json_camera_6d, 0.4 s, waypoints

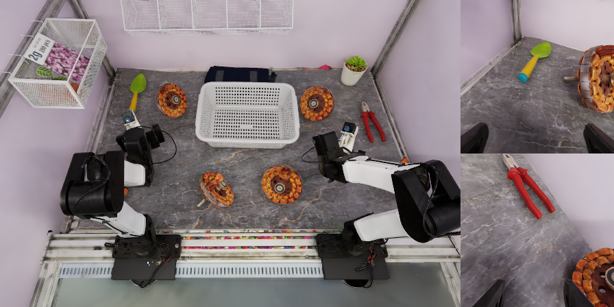R 407 1 919, 68 -21 70, 73 24 -64, 52. L -310 -84 955, -28 -61 74, 94 -33 9, 89. Camera 872, -2 -51 -86
{"right": {"position": [0.407, 0.001, 0.919], "rotation": [0.033, -0.947, -0.320, 0.731, 0.241, -0.638], "gripper": 0.052}, "left": {"position": [-0.310, -0.084, 0.955], "rotation": [-0.188, -0.722, -0.666, 0.942, -0.325, 0.086], "gripper": 0.089}}

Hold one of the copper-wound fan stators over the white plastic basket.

{"right": {"position": [0.435, 0.045, 0.880], "rotation": [0.074, -0.975, -0.211, 0.441, 0.221, -0.870], "gripper": 0.051}, "left": {"position": [-0.310, -0.084, 0.955], "rotation": [-0.188, -0.722, -0.666, 0.942, -0.325, 0.086], "gripper": 0.089}}
